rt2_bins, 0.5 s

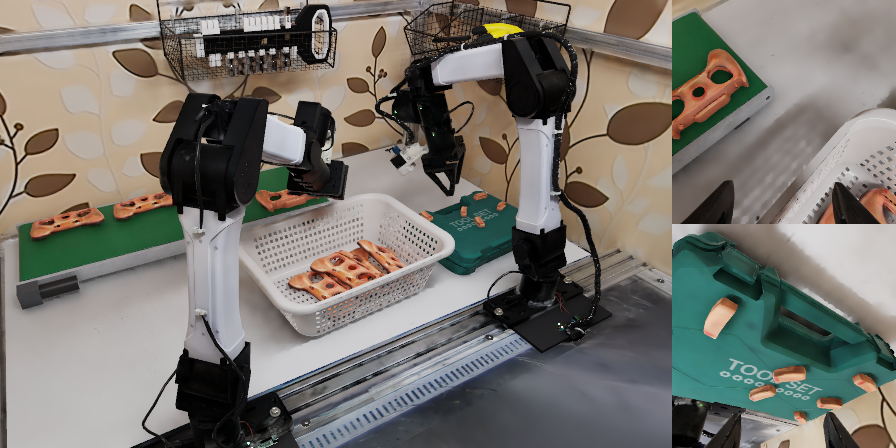R 270 -316 124, -24 -21 -95, 59 -81 3, 52. L 349 -54 149, 53 -52 -67, -68 -73 2, 60. Camera -474 383 634, 74 -42 -52, -49 -87 -1

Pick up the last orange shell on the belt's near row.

0 122 120 116 126 136 143 111 184 127 113 128 125 201 87
